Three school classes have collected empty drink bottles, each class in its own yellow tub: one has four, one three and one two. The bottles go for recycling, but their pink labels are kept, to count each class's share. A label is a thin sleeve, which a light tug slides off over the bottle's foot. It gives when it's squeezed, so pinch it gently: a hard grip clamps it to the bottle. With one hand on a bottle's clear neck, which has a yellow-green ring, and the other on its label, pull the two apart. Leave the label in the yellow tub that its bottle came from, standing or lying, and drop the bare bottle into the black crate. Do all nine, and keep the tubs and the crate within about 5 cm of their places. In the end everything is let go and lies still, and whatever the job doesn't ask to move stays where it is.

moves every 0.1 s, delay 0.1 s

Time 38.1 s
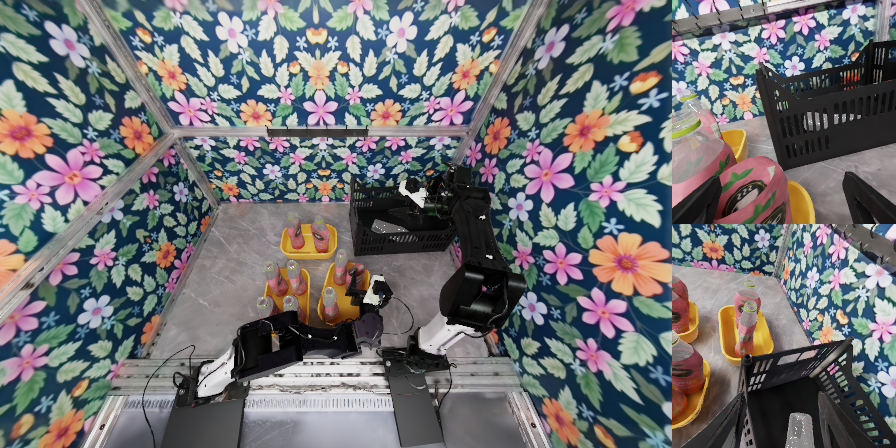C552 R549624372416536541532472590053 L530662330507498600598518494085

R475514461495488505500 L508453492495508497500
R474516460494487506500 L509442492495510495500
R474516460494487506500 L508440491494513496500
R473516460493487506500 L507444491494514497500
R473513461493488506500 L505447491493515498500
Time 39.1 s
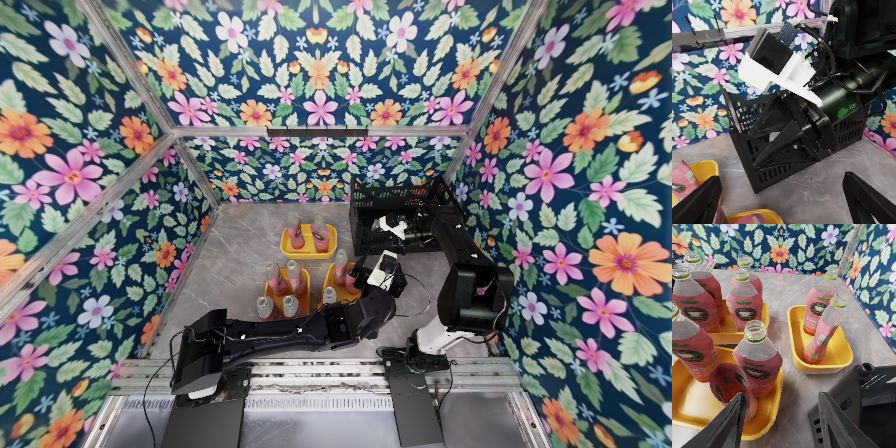C552 R533645349408538510508492599053 L537631326536510593592511463085

R473505463493491504500 L489447495494516497500
R480500471495494503500 L489452495496512495500
R480498471496495502500 L487450493496513494500
R479497470496495501500 L486454492495515495500
R475499464494494500500 L485454493494516496500
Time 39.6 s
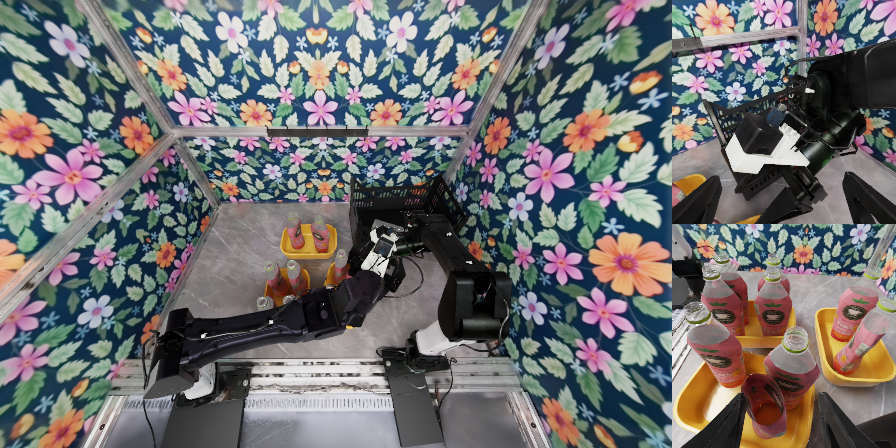C552 R524649337407538498497498600053 L535618326553517583584507446085

R475497462495495499500 L481448493494517494500
R476495462496496497500 L479447490495518493500
R477494463497496496500 L478452488495519494500
R480492463499495496500 L477456487495520494500
R483493463500495497500 L476457486494521494500
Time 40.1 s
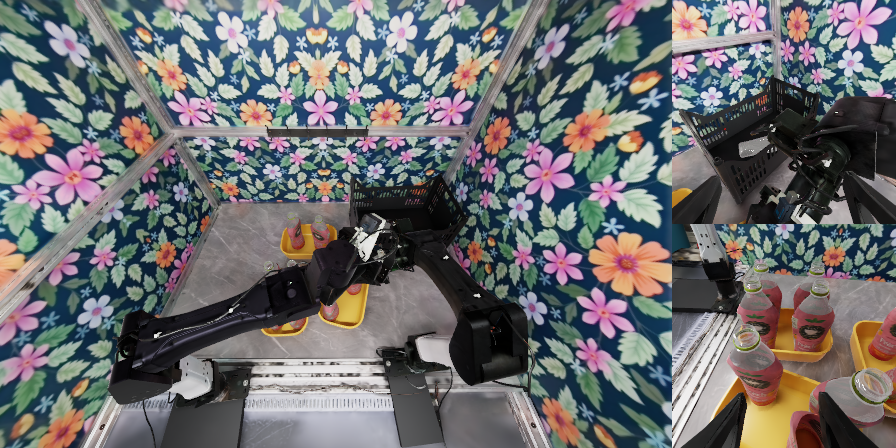C552 R515648322409539488487500599053 L530606326567521571573499431085

R487495467501496497500 L478461485495520494500
R492497480500498498500 L474460483495522494500
R497498493 L470461481495526493500
R499500500498502498500 L464464480495528493500
L461466478495530492500
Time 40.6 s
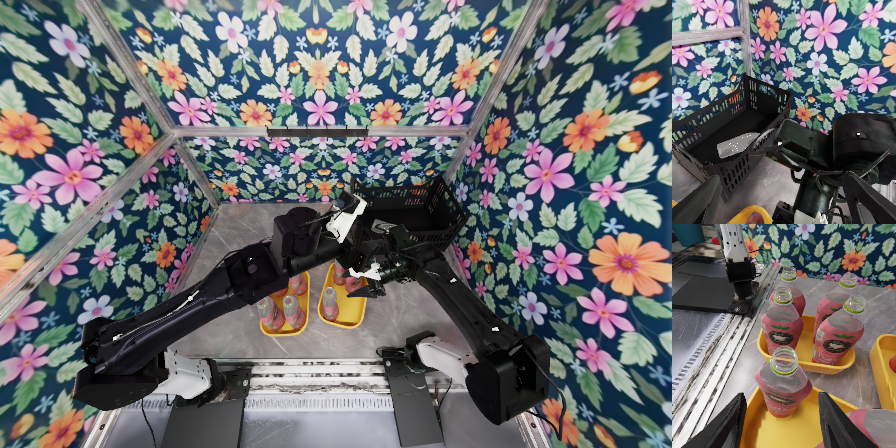C552 R511646313410541484481498598053 L522598326583525550554489417085

L462473475496532492500
L462481473497534493500
L463495476498532495500
L464508479498529497500
L474511479499523498500
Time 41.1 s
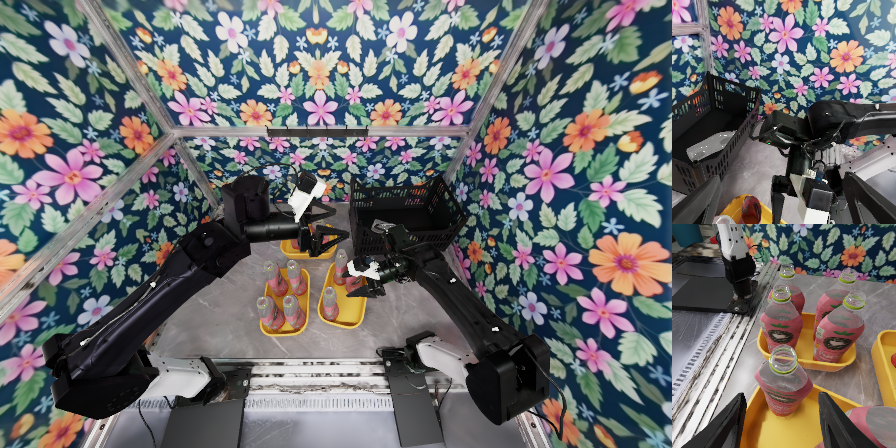C552 R511646313411542484483500598053 L506593327595522521526478406085

L478517482499519498500
L480520484499517498500
L479522487500515498500
L480516490501512498500
L485513489502510498500
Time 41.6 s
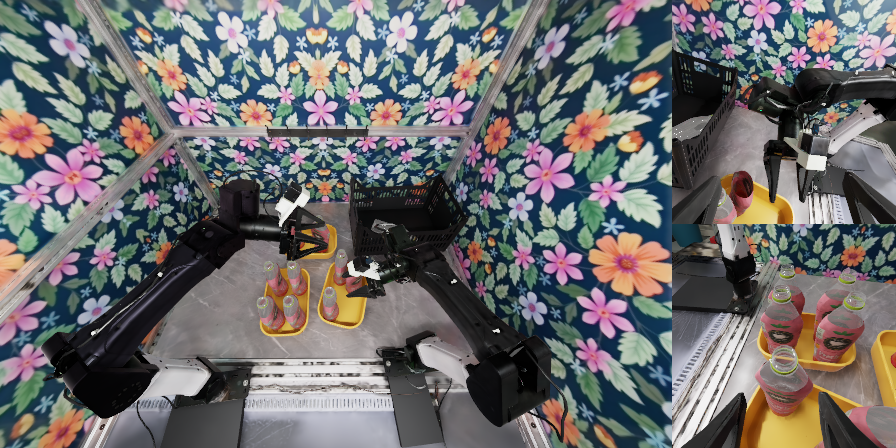C552 R511646313411543485483499599053 L497604327597523502509470405085

L490512489502509498500
L492514490501507499500
L493512492501506499500
L494511493501505499500
L494511494500504500500
